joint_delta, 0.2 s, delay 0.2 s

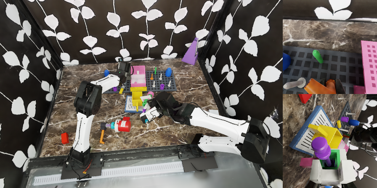R joints 48 60 39 -16 11 -84, 237 -72 170, 63 46 -62, 48 40 78, 31. L joints -28 131 97 -11 -23 -22, 552 78 74, 75 2 -66, 5 -100 2, 13. Camera -160 3 880, 55 -4 -84, -9 -100 -1

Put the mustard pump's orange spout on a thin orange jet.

R500500500500499500469 L500500502497500499512
